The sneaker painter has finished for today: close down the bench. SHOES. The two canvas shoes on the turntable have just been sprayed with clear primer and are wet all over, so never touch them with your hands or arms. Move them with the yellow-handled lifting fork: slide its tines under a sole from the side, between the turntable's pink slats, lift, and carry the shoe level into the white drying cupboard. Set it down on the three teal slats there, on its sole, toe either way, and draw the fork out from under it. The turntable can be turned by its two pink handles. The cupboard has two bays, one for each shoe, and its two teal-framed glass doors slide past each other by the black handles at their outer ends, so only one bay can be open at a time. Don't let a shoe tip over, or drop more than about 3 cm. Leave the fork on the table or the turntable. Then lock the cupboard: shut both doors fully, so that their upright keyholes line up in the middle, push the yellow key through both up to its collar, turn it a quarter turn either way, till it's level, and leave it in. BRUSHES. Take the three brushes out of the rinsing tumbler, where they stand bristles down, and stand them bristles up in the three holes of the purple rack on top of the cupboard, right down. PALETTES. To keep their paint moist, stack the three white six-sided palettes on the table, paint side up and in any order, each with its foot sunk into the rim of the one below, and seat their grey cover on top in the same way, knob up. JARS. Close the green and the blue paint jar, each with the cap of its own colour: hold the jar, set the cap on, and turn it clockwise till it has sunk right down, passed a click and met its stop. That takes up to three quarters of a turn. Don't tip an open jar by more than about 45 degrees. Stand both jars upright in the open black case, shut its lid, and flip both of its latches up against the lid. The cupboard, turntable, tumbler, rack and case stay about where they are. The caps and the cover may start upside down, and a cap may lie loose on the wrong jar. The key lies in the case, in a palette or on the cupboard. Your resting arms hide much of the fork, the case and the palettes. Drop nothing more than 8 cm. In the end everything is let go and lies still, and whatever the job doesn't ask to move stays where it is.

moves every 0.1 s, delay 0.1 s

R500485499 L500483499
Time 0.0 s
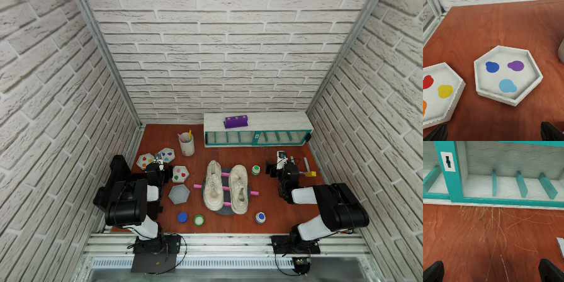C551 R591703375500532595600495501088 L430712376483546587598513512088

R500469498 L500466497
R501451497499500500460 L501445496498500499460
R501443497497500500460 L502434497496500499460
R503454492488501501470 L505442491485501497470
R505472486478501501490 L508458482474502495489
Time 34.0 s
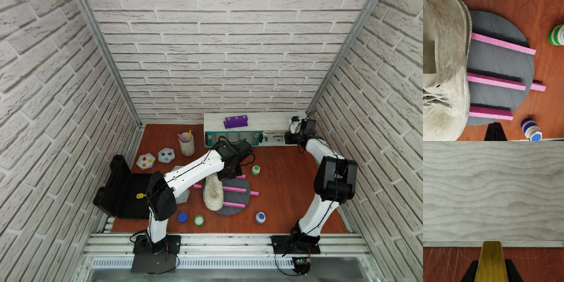C551 R613691408497567575600502502022 L524684340509598519599488512000

R496504496497500501490 L537526491497495497500
R496505496497500501490 L537526491496495496500
R496507496497500501490 L536527491496495496500
R497509497 L535528491496496496500
R499510498 L535529491496496496500
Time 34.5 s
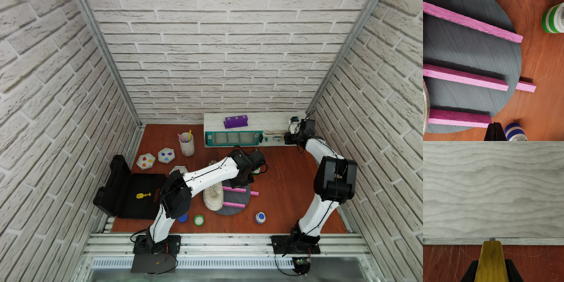C551 R612692408496568573600503502022 L538695336511598515598486516000

R500511498 L535530490496496497500
R501512498 L534529491496496497500
R501513498 L530526491497496497500
R501513498 L523521493497497498500
R501513498 L519517494498497498500
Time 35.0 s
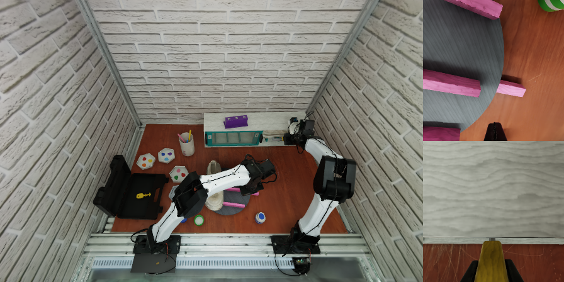C551 R612693408496569573600503502022 L551707332514598512597484519000

R501513497 L516514496498497498500
R501513497 L513513496498498499500
R501513497 L511513496
R501512498 L510512496
R501512498 L508511496498499500500
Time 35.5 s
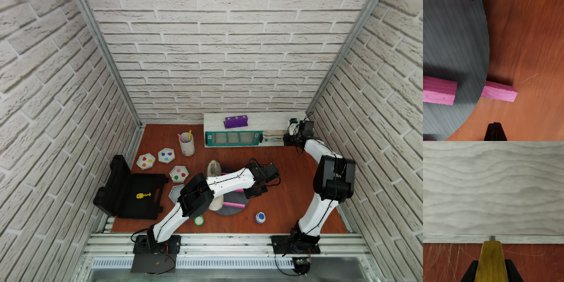C551 R612695407496569573600503502022 L556711330516598511596482521000

R501512498 L507510496
R500513497 L506510496
R500513497 L507509496498499500500
R500513496 L505508496
R500513496 L503506497
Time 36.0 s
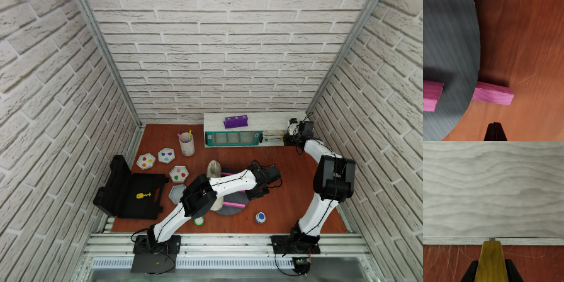C551 R612695408496568573600503502022 L559714330517598510596481522000

R500513496 L501505498
R500513496 L501505498
R500513496 L500505498
R500512495 L500504498
R500510495497500500490 L499503498
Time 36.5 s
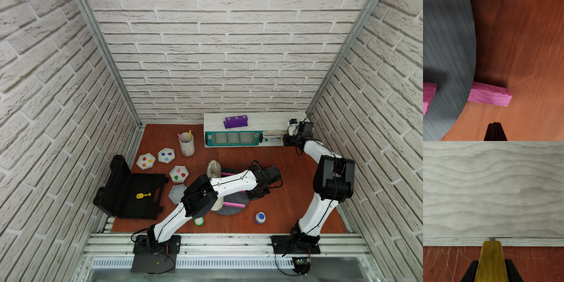C551 R612696408496567574600503502022 L560715329517598509596481523000

R500509495496500500490 L499501499
R500508495496500500490 L498500499
R500508495496500500490 L498500499
R500508495496500500490 L498501499
R500508495496500501490
R500508495496501501490
R500508495496501501490
R500507495496500500490
R500507495496500500490
R500506496497500500490
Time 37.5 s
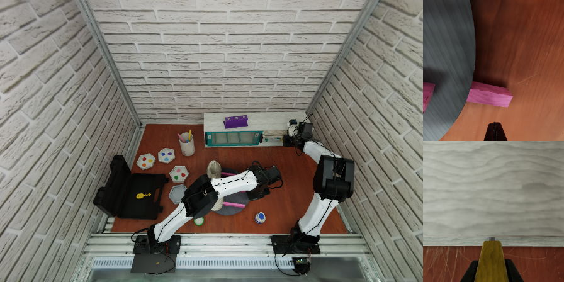C551 R612697408496567574600503502022 L560715329517598509596481523000

R500503497
hold
hold
hold
hold
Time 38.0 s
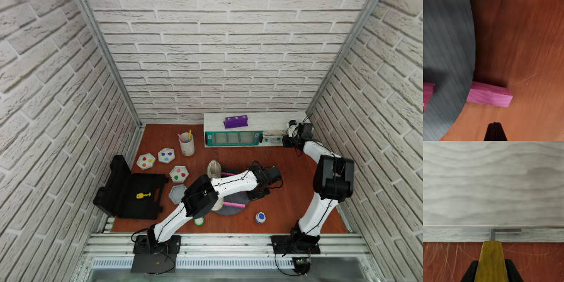C551 R612698407496569572600503502022 L560715329517598509596481523000

hold
R501499490 L499511500
R501499480 L499521500
R501498471 L500522507500498501500
R500494465 L504518515500497500500
R502493465 L507509530501495499500
R503494466 L509499541502493497500
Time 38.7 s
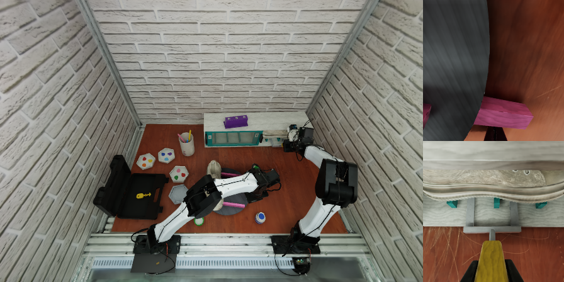C551 R611699399496570572600503502022 L559722329514599507596485523000

R502493468 L503497551502490498500
R501493469 L495498554501489499500
R500493478 L492498539500492501500
R500494478 L488499536500492501500
R500493477 L486499535500492501500
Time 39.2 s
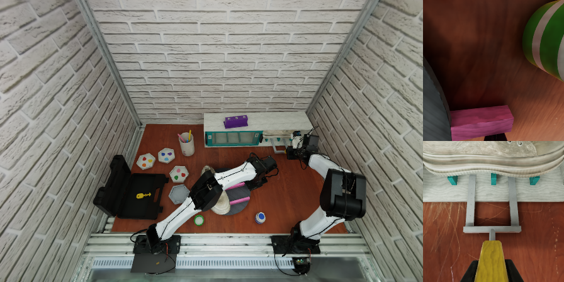C551 R612699388497570571600502501022 L562722347517598511592481534000

R500493479 L487499530500493501500
R499493479 L482499535500492501500
R499493479 L477499538499491501500
R498493482 L480499532500492501500
R499493482 L476500532500492501500
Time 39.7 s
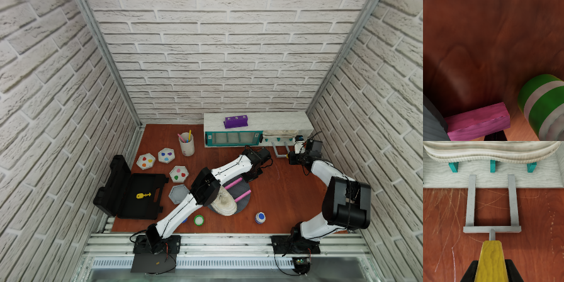C551 R613699380498570571600502501022 L557721359515598512589481542000

R498493482 L472500532500491501500
R498494484 L477500526500493501500
R498494490 L471500528500492501500
R498494496 L466500528500491501500
R497496497 L470499522500493501500
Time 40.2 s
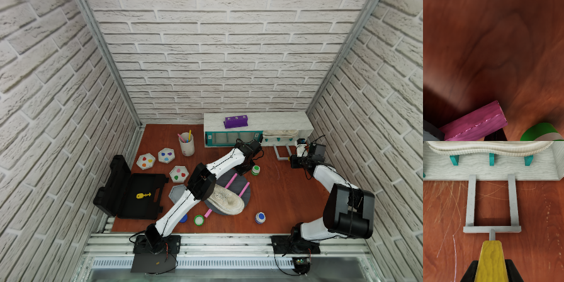C551 R613698375498570572600502501022 L549722369514598513585482550000

R497496497 L464497523501492501500
R497495497 L457497525502490501500
R498495497 L460497522502491502500
R499485498 L455497522503491503500
R499477498 L453497520503491503500
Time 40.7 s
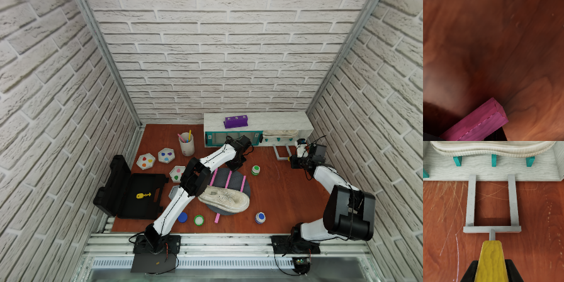C551 R613697374497569572600503502022 L538722375514598512579481558000

R500479499 L459497514503492503500
R501475502 L454497512503492503500
R501475502 L451497510503491503500
R501480502 L457497508502493503500
R501485502 L453497505502492503500
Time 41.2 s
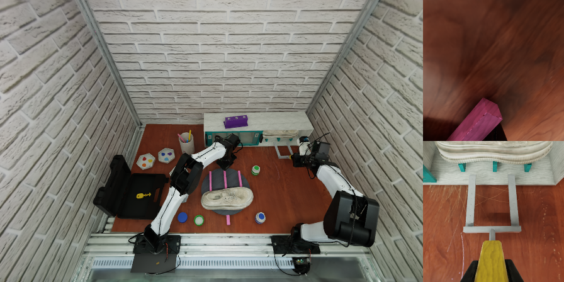C551 R613691373496569572600503502022 L525722378513598514574481565000

R501490503 L452497501503492503500
R501493503 L458497498502494503500
R501492504 L455497496502493504500
R502491505 L456497492502494503500
R502490505 L461497490502495503500
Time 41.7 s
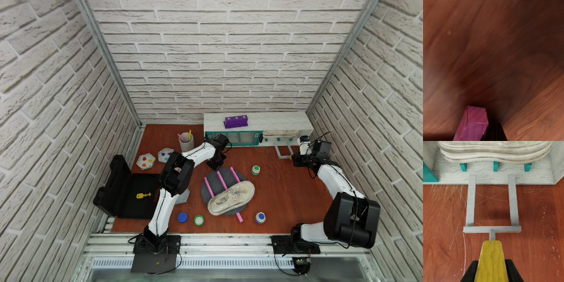C551 R612690372496570571600504503022 L511722377512598515568481571000

R502492505 L459497486501495503500
R501495503 L460497484502495503500
L465497484502496503500
L464497480501496503500
L465497478502497502500
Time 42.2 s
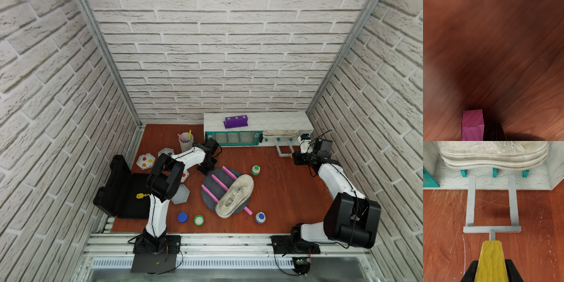C551 R613688374496569573600503503022 L499722371510598516563481575000

L465497472501497502500
L467497470501498503500
L474497474502499503500
L478497476502500502500
L482497480
